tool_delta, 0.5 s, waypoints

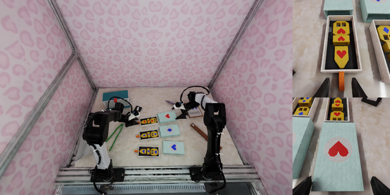R 232 845 530, -77 62 -13, -18 -2 98, 89. L -76 859 464, 78 61 12, 16 0 -99, 34. Camera 893, 0 77 64, 100 0 0

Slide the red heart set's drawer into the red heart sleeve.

R491495523503500501501 L488500512501499498499
